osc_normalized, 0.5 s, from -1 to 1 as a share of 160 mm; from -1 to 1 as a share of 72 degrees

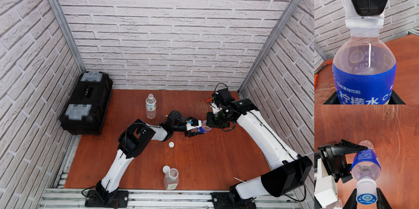R 303 -197 218, 30 10 -95, -2 -99 -11, 29. L 341 -178 121, 4 -99 -12, -95 0 -32, 60. Camera -128 84 897, 63 -1 -78, 1 -100 2

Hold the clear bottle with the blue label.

[0.002, 0.000, -0.003, 0.015, 0.007, -0.042, 0.01, 0.006, -0.003, -0.014, 0.003, -0.002, 0.005, -0.06]
